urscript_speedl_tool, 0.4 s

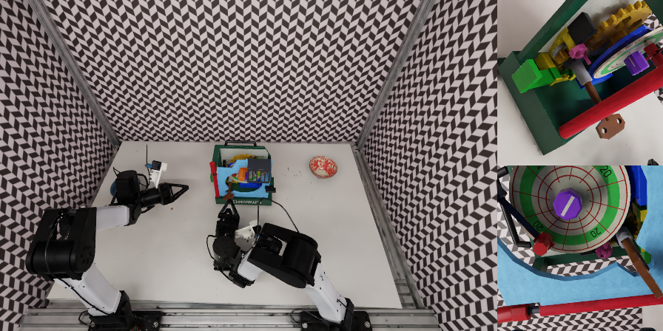R -66 741 430, 4 -2 100, -16 99 2, 59. L -227 736 506, 84 24 49, 50 -69 -52, 24. Camera 870, 0 77 64, 100 0 0

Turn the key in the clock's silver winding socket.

speedl(in_tool([0.001, -0.031, -0.022, 0.01, 0.00, 0.01]), a=5) # right
rq_move(91) # right
speedl(in_tool([0.000, 0.000, 0.000, 0.00, 0.00, 0.00]), a=5) # left
rq_move(188) # left
